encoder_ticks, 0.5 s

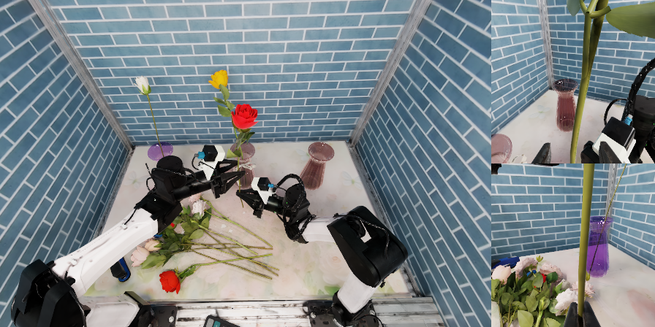R joints 28 101 37 67 -42 2, 328 -4 209, 34 94 5, 94 -34 1, 4. L joints -30 80 59 19 36 2, 327 -1 346, 40 -91 -5, -92 -40 -2, 38. Camera -60 -25 846, 63 0 -78, -2 -100 -2
2369,3195,2472,2815,1572,2068,4,1705,2964,2717,2264,2452,2073,38

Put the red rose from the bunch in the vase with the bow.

2369,3195,2472,2815,1572,2068,0,1699,2976,2719,2289,2442,2072,39
